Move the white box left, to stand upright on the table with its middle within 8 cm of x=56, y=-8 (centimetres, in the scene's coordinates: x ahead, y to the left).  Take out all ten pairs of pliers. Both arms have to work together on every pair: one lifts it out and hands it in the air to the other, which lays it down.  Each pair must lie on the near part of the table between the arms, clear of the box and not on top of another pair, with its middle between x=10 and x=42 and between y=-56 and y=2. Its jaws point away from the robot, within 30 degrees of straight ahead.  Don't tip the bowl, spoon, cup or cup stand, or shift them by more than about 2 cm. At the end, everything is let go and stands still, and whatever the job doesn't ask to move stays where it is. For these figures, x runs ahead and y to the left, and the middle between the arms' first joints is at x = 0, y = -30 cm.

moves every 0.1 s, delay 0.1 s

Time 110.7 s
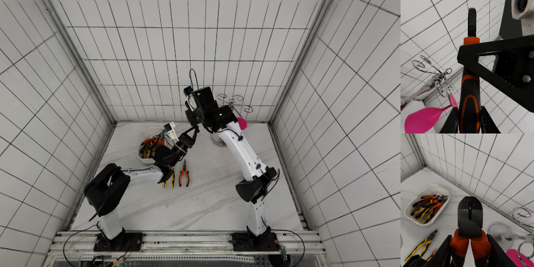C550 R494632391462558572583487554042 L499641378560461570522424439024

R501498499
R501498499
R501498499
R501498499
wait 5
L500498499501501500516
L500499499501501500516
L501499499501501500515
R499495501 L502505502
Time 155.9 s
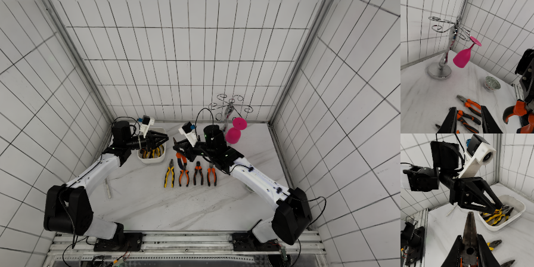C550 R476647353409528529536523591019 L464654373591519536541462417027

R493523486490512489490 L478514506491487512500
R495515489492510492490 L481509505493489510500
R492517486490511491490 L478511506492487511500
R492521489488513490490 L477514507491486512500
R488526486486515487490 L473516510489484514500
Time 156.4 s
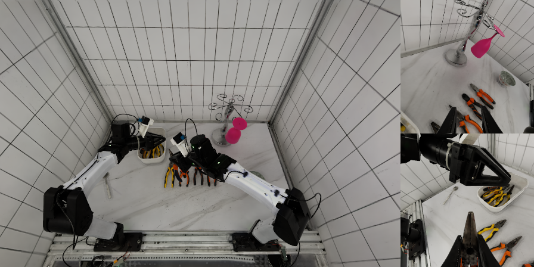C550 R472660346420549535552526581019 L457661377580537547560461430027

R485528485485515486490 L471518512488482515500
R487528487485516486490 L470522513487482516505
R490527489485518486490 L470529513485481516505
R492527489485518486490 L470533513484481516500
R492528488484518486490 L470533511483481516500
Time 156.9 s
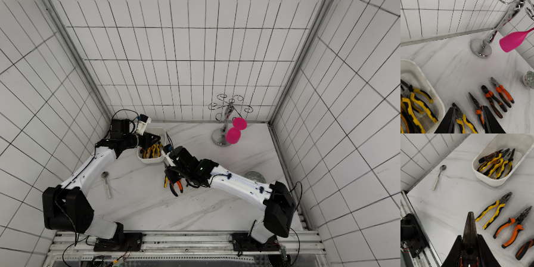C550 R466673339437570535568526569019 L449666382561555556578466448032

R494529487484518485490 L470530511484480515500
R495530485483518485490 L470528511484480515500
R496531484483518484490 L471528510484480514500
R497531483483518484490 L473528510484480514500
R498532482483518483490 L473529509484479514500
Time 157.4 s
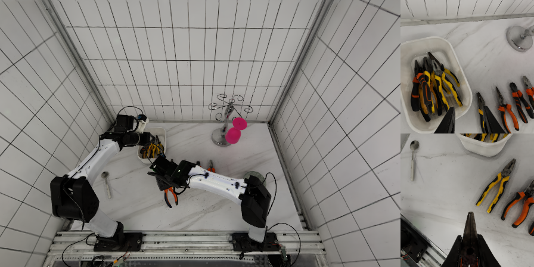C550 R461687332463588529585520548019 L437676388532576556594479474032

R500533481483518482490 L472528508484479515500
R502534480483518482490 L471528507484479515500
R503534478482518481490 L471528506484478515500
R505538479483516482490 L475523502486482512500
R505540479484515483490 L481519499489485509500
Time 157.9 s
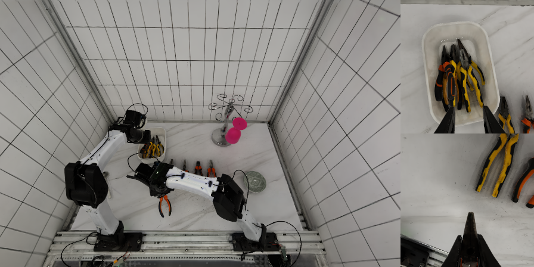C550 R457700328484597519595510530019 L429685394508587548600494496032

R508536480486512486490 L486513496491489506500
R508531484489508490490 L491508495494492503500
R508525487492505494490 L495506496496494502500
R506521490494504497490 L497506495496496500500
R505523491495503498490 L499505496497497500500
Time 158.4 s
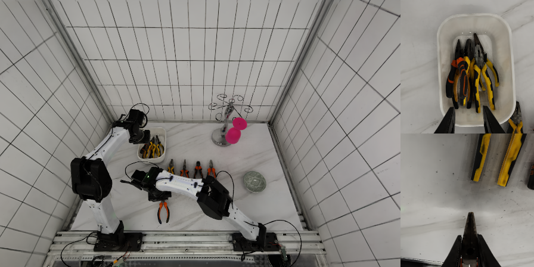C550 R457713324498600509598500519019 L425687394496590543600502505032

R504522492496502498490 L499505496497497499500
R503517493496501498490 L499505497497497499500
R502515494496501499490 L500505497497498499500
R503516493496501498490 L500503498
R505518492496501497490
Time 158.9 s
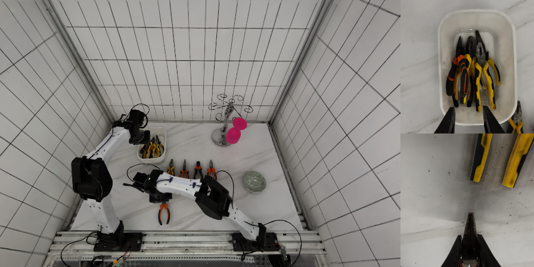C550 R457718324498600509598501518019 L425689393496591540600501507032

R505518493496501497490
R505518493496501497490
R505515493496501497490
R505512492496501497490
R506510492496501497490
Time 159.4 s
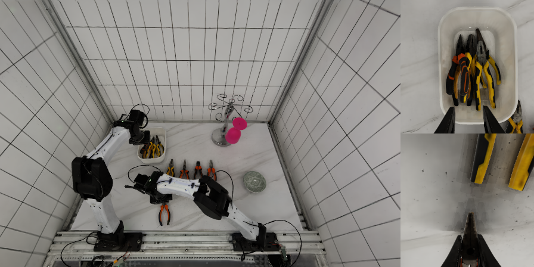C550 R457721324497600509598501518019 L425689393496592540600501508032

R506509492496501497490
R507508492496501497490
R506507492496501497490
R506507493496501497490
R504505495497500497490
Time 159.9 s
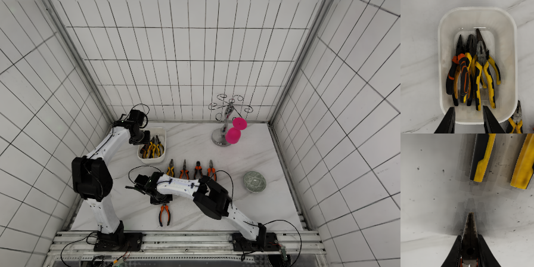C550 R458722323498600508599501517019 L425689393496592540600501508032

R504503496498500497490
R503501498
R501498499
R499496501
R498496501
